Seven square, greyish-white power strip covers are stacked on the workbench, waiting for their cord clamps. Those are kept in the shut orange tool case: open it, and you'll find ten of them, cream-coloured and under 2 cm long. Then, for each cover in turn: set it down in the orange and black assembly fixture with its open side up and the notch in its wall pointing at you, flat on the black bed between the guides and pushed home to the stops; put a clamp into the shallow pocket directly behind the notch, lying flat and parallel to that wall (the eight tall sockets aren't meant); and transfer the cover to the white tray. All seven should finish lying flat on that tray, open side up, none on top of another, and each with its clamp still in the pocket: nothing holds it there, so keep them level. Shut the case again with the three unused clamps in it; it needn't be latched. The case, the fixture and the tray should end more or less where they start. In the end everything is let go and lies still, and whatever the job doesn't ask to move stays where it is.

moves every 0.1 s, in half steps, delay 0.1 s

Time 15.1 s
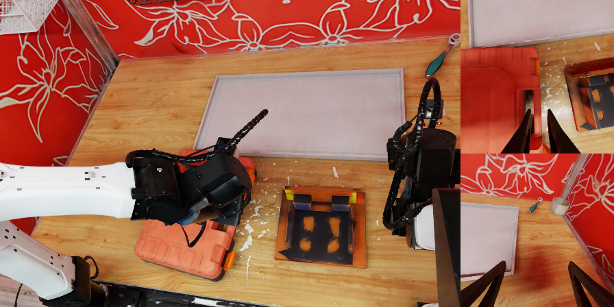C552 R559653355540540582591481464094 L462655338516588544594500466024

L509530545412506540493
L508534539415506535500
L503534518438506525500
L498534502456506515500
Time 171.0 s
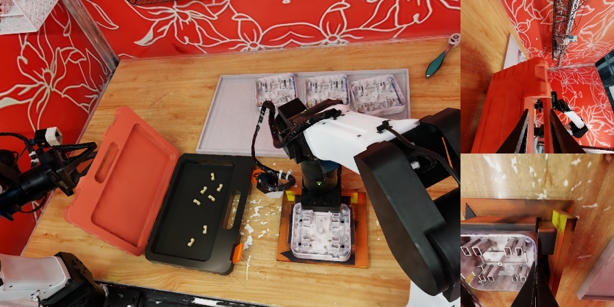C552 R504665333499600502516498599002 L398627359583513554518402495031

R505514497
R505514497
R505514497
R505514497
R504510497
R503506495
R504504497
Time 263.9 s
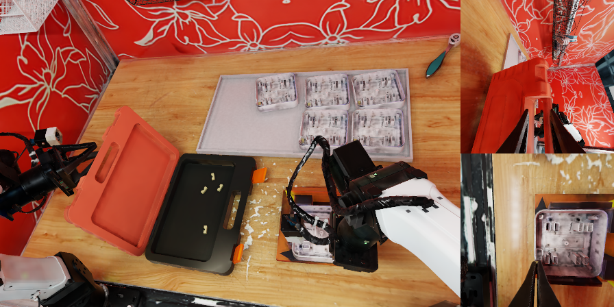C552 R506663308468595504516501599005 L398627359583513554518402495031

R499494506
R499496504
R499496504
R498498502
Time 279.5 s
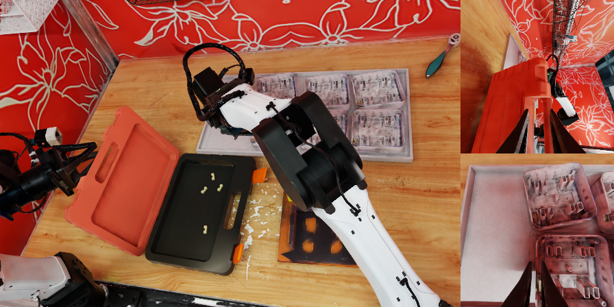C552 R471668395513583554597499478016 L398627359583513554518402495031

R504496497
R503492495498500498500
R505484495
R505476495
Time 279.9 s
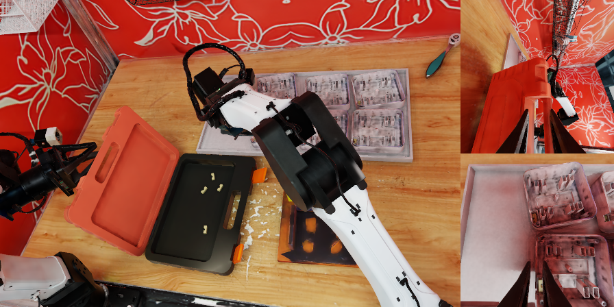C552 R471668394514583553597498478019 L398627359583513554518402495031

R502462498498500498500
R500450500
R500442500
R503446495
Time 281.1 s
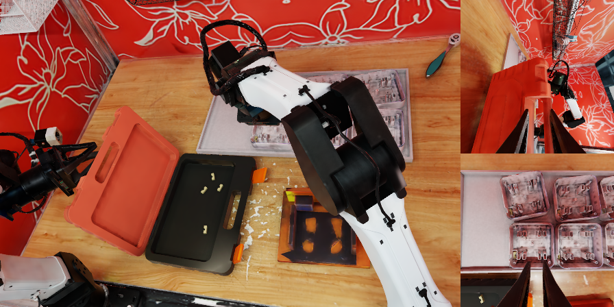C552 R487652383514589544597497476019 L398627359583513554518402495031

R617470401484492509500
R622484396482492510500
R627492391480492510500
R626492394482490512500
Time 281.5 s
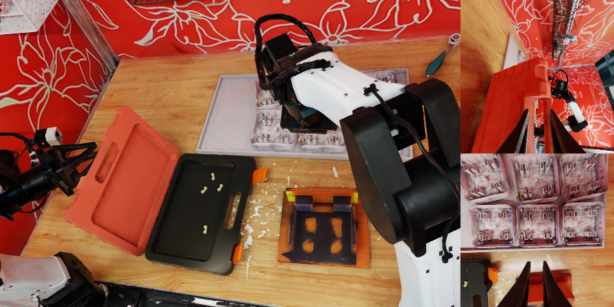C552 R509650368512593533596497474019 L398627359583513554518402495031

R623494392482488512505
R621498388480486510505
R618500387480484510500
R618502387480484510500
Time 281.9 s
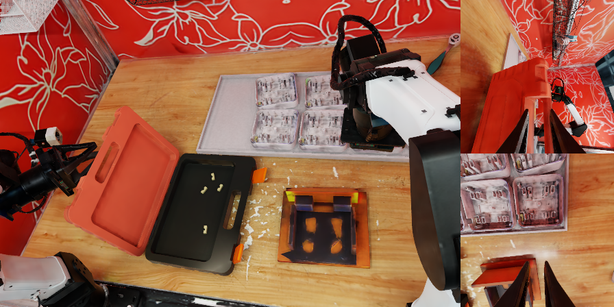C552 R534651352509597523596498471024 L398627359583513554518402495031

R616504387480484510500
R613506392482484510500
R597512403485484509500
R585518416487484509500
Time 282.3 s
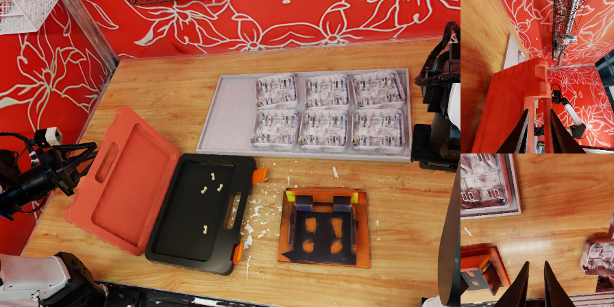C552 R558653336507599512595497468024 L398627359583513554518402495031

R573522426489484506500
R572528431489484506500
R568538431485486507500
R568544431485488509500
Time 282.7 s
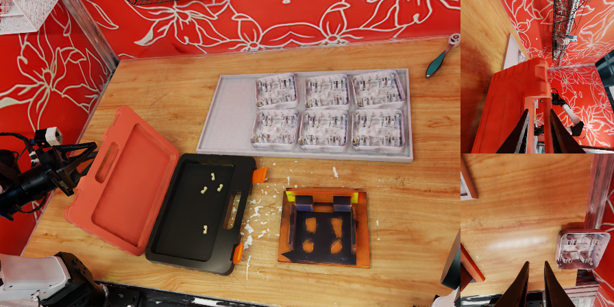C552 R574656324505600505595497468024 L398627359583513554518402495031

R549534448489492508500
R535524458493494507500
R514510479497494505500
R500502492499492504500
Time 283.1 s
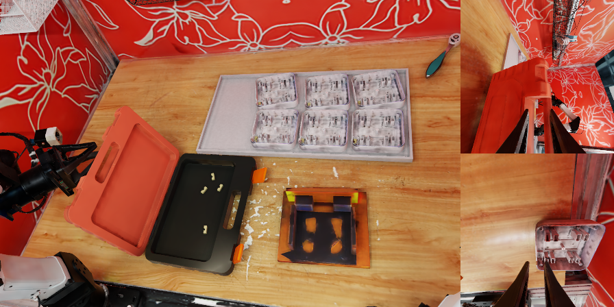C552 R583662315501600499594498467024 L398627359583513554518402495031

R493496497500492502500
R494494499502494502500
R496494499
R494494499
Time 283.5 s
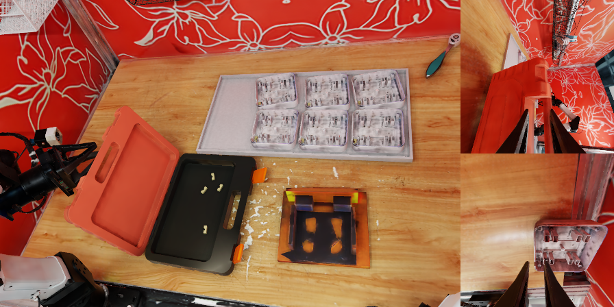C552 R584663314501600498595499469024 L398627359583513554518402495031

R494494499
R496494499
R496494501
R496496501
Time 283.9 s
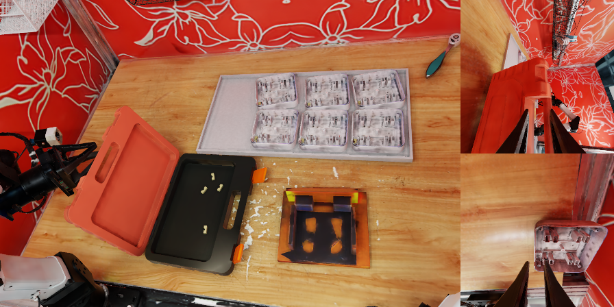C552 R584663314501600498596499471024 L398627359583513554518402495031

R496496501
hold
hold
hold
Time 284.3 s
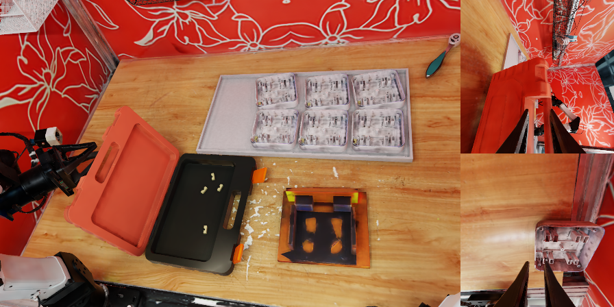C552 R584662315501600500596499471024 L398627359583513554518402495031

hold
hold
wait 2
R504514507502504498500
R505526513504508497500
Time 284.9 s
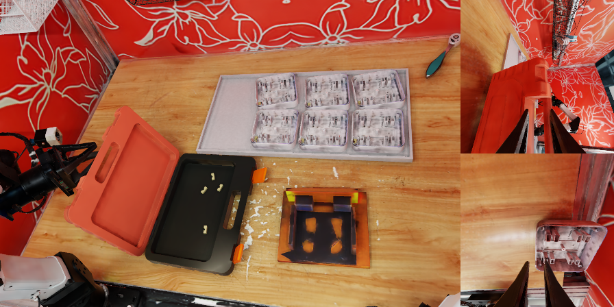C552 R583663314500600499596499471024 L398627359583513554518402495031

R503536514502506498500
R504538511
R501540506498502500500
R496542501496500503500
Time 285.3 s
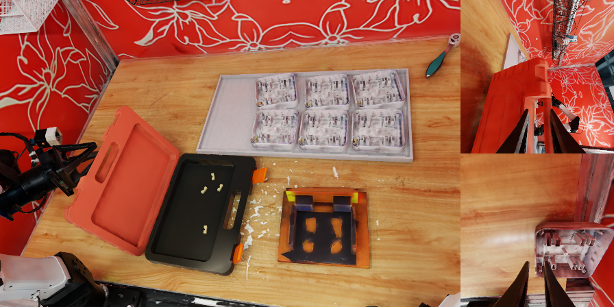C552 R583666315501600500595499468024 L398627359583513554518402495031

R496532501
R498522502
R499514504
R499512504
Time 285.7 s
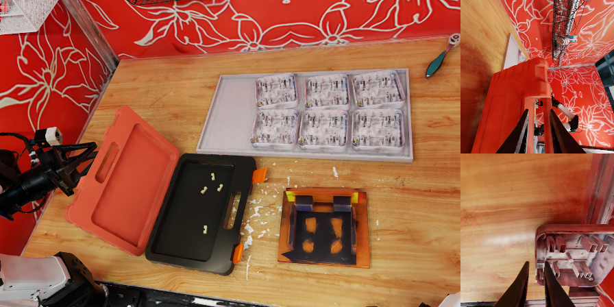C552 R583669314501600500595499468024 L398627359583513554518402495031

R498512502
R496512503
R498506502
hold
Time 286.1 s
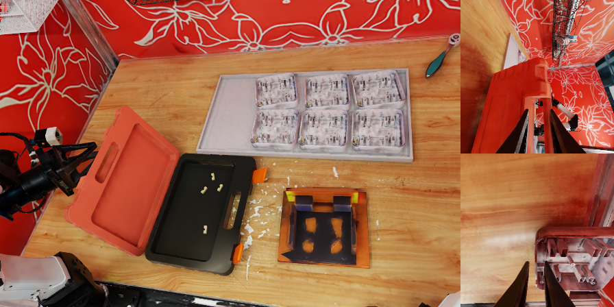C552 R583671315500600499595500468024 L398627359583513554518402495031

hold
hold
R500500500500500500486
R502500500500500500486
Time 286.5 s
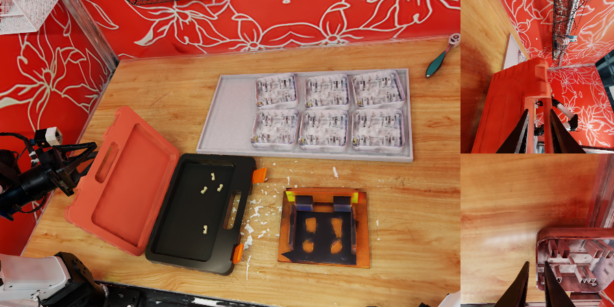C552 R583671315500600499595500468021 L398627359583513554518402495031

R500500500500500500482
R500500500500500500489
R497500496498498500500
R495500493496498503500
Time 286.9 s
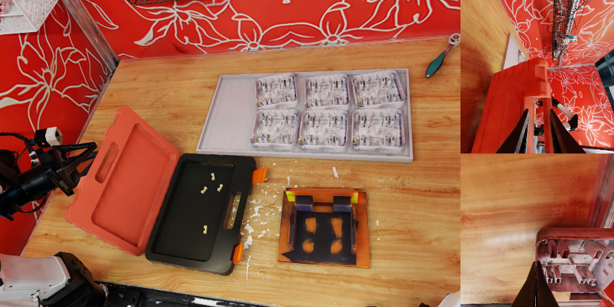C552 R583671315500600499595500469002 L398627359583513554518402495031

R489482488495490505500
R486464482493482505499
R483422477495462507499
R483386475499444504499
R444386487506426499499
R399410494508414498499
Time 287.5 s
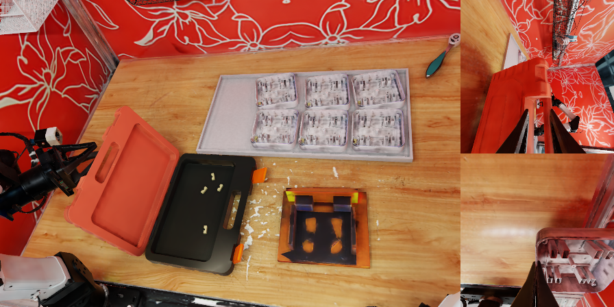C552 R581662314499600498599501485002 L398627359583513554518402495031

R350452493500408502499
R329482491497410505499
R326496477495412505499
R334496466497416505499
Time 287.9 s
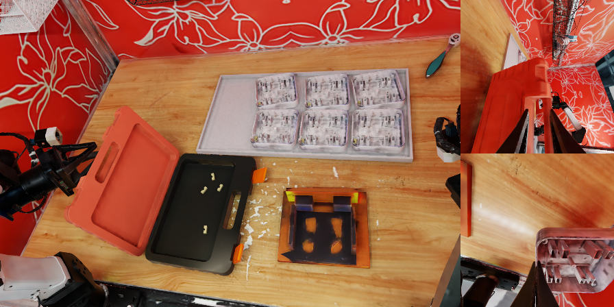C552 R559654316501600501594499533002 L398627359583513554518402495031

R342492444498418502499
R351492428498422502499
R355494419501424504499
R358496420501424504499
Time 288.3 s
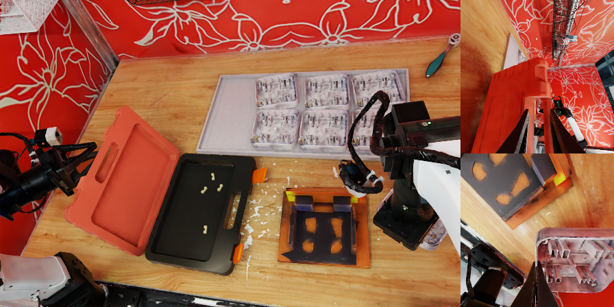C552 R531653309500600502565498576002 L398627359583513554518402495031

R370500430501430504499
R382500440501438504499
R414504458501460504499
R434508476501478504499
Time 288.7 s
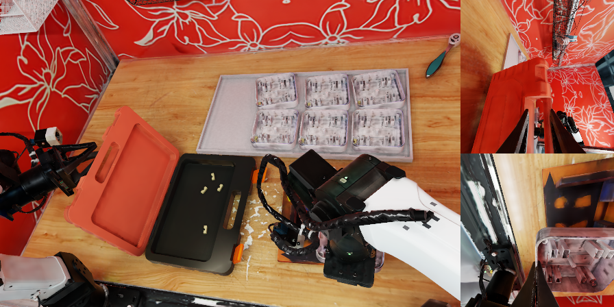C552 R509653298498600502524499597002 L398627359583513554518402495031

R445512492503494505499
R447514500505502505499
R453516499503502505499
R461516498500502502499
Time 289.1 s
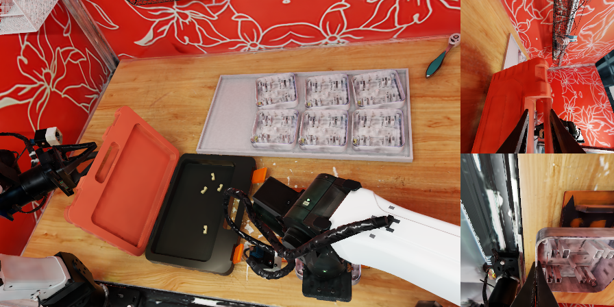C552 R500656294499600500516500599002 L398627359583513554518402495031

R476510501
R486502503
R491496506503502505499
R495494503503502505499
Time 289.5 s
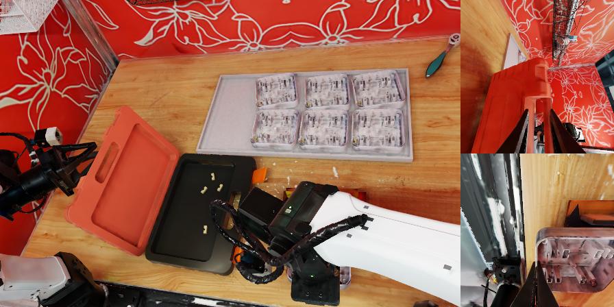C552 R497658294500600499516501599002 L398627359583513554518402495031

R495494503
R496494503
R496494503
R496496503
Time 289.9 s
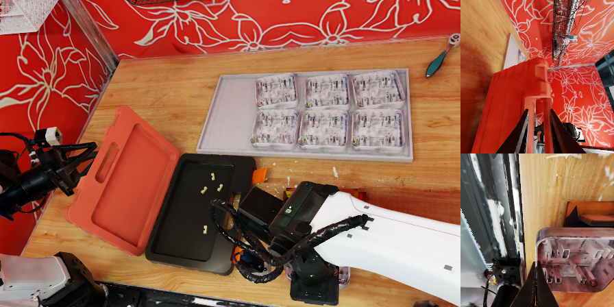C552 R497658294499600500516500599002 L398627359583513554518402495031

R498496500
hold
hold
hold
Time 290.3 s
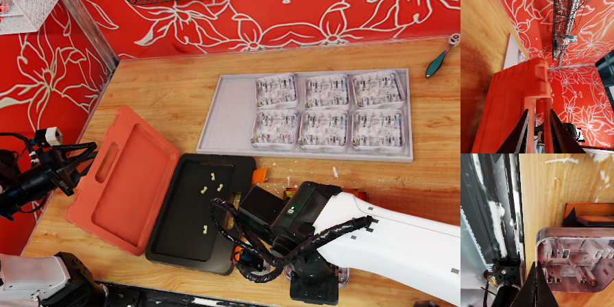C552 R496658294498600501516500599002 L398627359583513554518402495031

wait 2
R500508498502498502499
R499516496503496505499
R507518495503496504499
R515514493500498498499
R518510497501498494499
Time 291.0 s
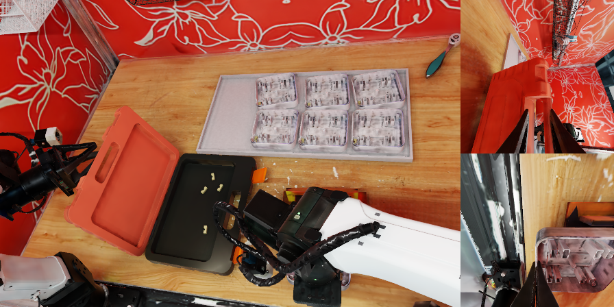C552 R497659293496600501517499599002 L398627359583513554518402495031

R522508498500498492499
R520508496500496492499
R516508499501498494499
R513508502501498494499
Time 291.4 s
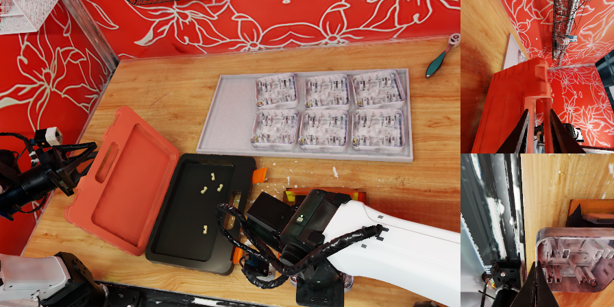C552 R498660293497600501516499599002 L398627359583513554518402495031

R511508504503498493499
R511512504502498491499
R509514504502498489499
R507520503500498490499
R507524503500498492499
R503524505501496494499
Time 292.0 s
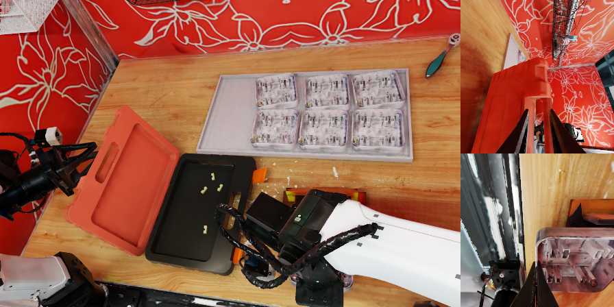C552 R498661293498600501516499599002 L398627359583513554518402495031

R500524510
R500522522499494496499
R503520534501494496499
R505516548502494498499
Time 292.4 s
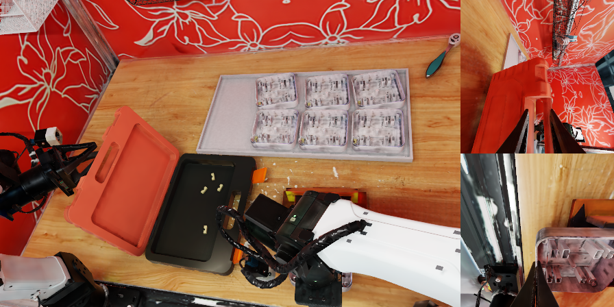C552 R498664295500600500516500599002 L398627359583513554518402495031

R507512556504492497499
R508506562505492497499
R507502564507492496499
R507502554507494496499
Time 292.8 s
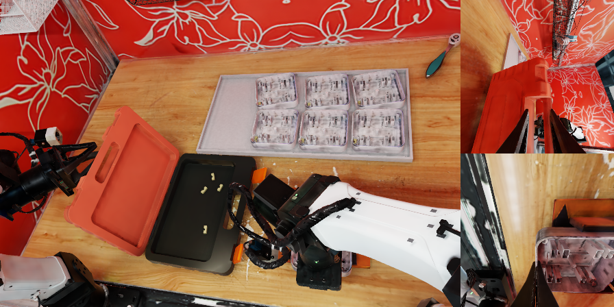C552 R499666302499600500517500599002 L398627359583513554518402495031

R505504546505494495499
R503504528504496497499
R501504516500496498499
R501504506
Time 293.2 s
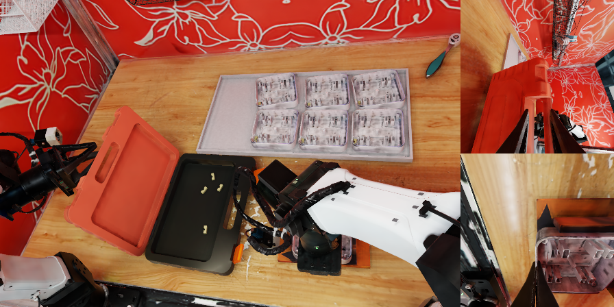C552 R500666307500600501517499599002 L398627359583513554518402495031

R502506502497496496499
R500506500
R500506500
R500504502
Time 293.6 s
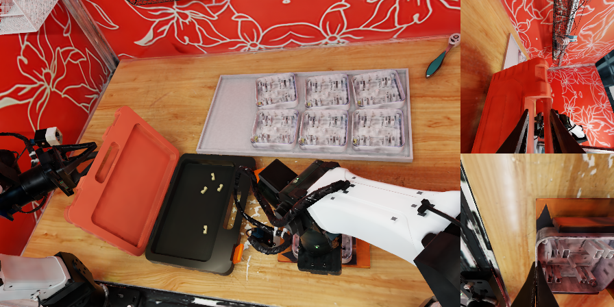C552 R500667307500600501516499599002 L398627359583513554518402495031

R500504502
R500504502
hold
R499500504
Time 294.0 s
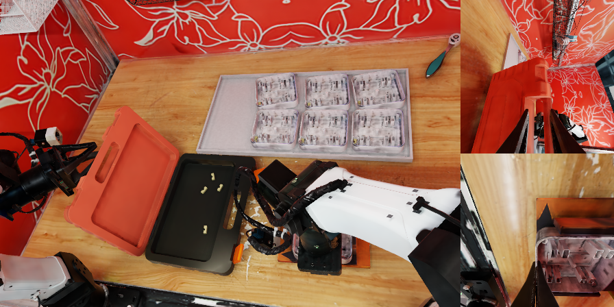C552 R500667307501600500516500599002 L398627359583513554518402495031

R499498504
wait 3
R505498507504500497499
R511496512505500495499
R506498509
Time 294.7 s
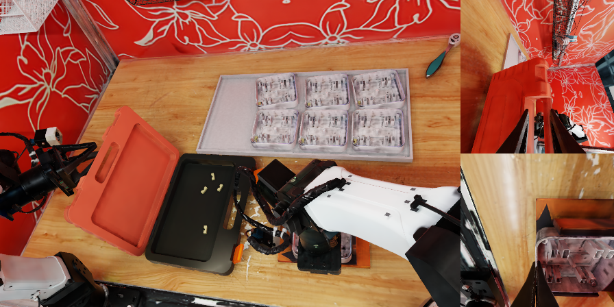C552 R500667308502600501515499599002 L398627359583513554518402495031

R503498504502500500499
R502500500498502500499
R502502498
hold
hold
R504502499
R504502499
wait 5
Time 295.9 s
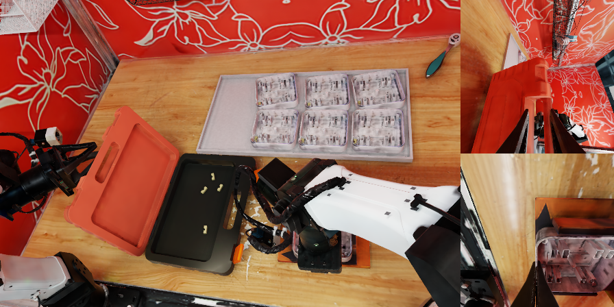C552 R500667308502600500515500599002 L398627359583513554518402495031

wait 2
R500504500
R498508500
R500508498500500500514
R501506496500500500513
R502504491498500500525
R505502485496500499516
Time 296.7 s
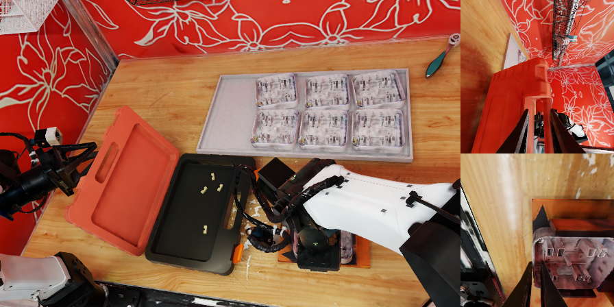C552 R500668309502600501515499599017 L398627359583513554518402495031

R508496480495500497509
R508490480495500497500
R510478478493500497500
R508464478493502497500
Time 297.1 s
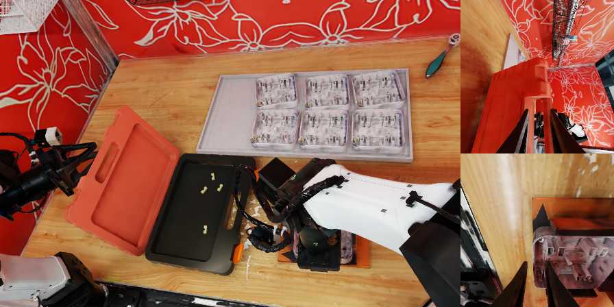C552 R501667308503600500516499599029 L398627359583513554518402495031

R493444493496512503500
R479428506499522506500
R443432544507546513500
R414442572510564518500
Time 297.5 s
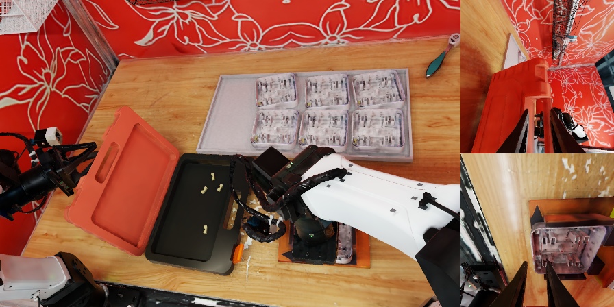C552 R499660311501600502523498597029 L398627359583513554518402495031

R391470597510580520500
R379492608510586520500
R371502609513588522496
R368502614517588523500
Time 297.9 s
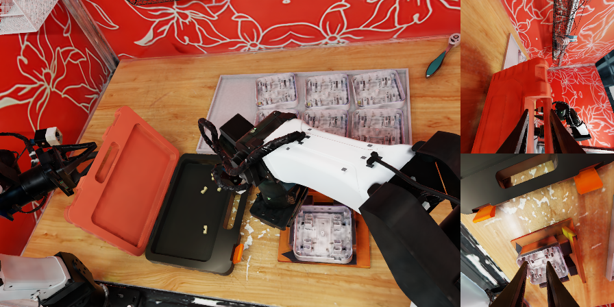C552 R484655327496600508557496582029 L398627359583513554518402495031

R370500615519588523495
R372500617518588521500
R386508606518582517500
R402518591517574513500
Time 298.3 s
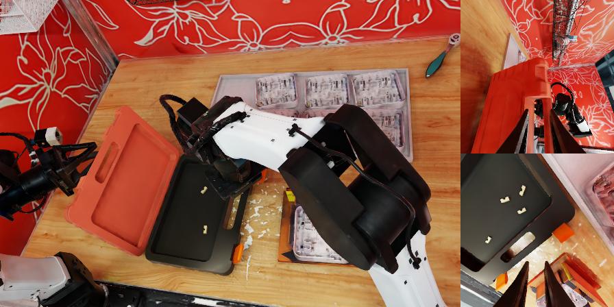C552 R463657346492598519585497552024 L398627359583513554518402495031

R419530573516564509500
R425540566517558505500
R434536550513544504500
R444530538511530504500
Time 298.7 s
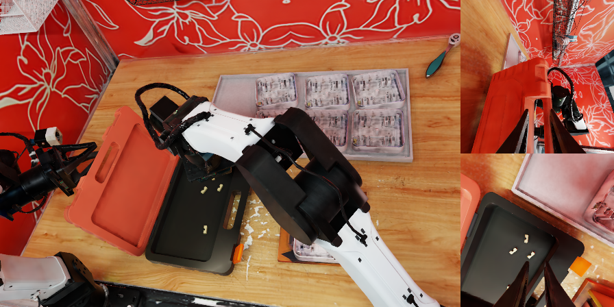C552 R449663360495596528597499523024 L398627359583513554518402495031

R469514516506518501500
R484502503504510499500
R493496495504506497500
R493498493
